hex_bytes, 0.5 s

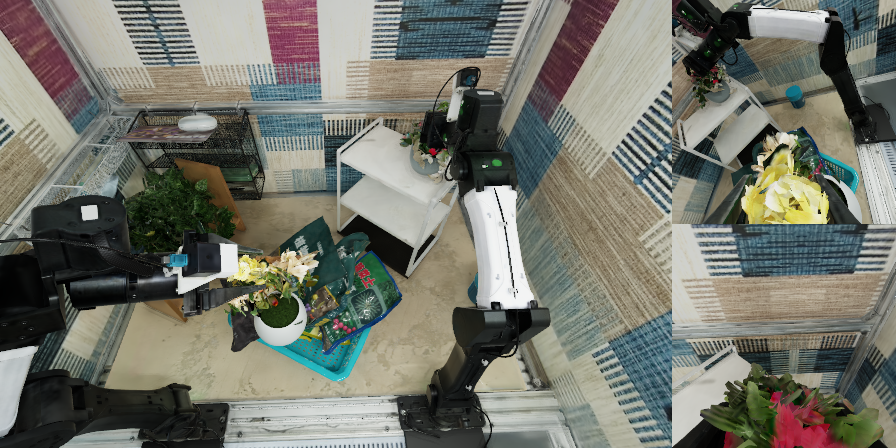R 241 396 612, 5 24 97, 100 1 -6, 74. L -117 374 217, 88 37 29, 12 41 -91, 45. Camera 893, -1 78 62, 100 1 0

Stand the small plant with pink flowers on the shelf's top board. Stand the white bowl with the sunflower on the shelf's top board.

80C8017FB7FD80E806A328B68DA8996FB8A9810FE8
